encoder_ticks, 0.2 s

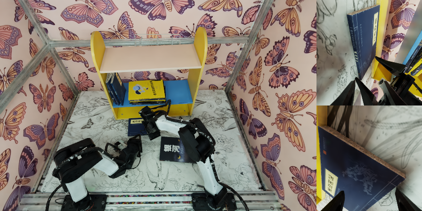R joints 41 122 87 -31 5 101, 378 6 28, 35 20 -92, -81 -44 -40, 76. L joints -53 104 25 54 -35 -112, 308 61 55, 91 -23 -35, 37 3 93, 45. Camera -130 -55 882, 64 0 -77, -1 -100 -1
2513,3436,3034,1691,2107,3198,76,1449,3236,2335,2663,1644,779,45

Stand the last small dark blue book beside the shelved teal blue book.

2512,3440,3030,1691,2110,3202,75,1441,3268,2335,2688,1638,771,45
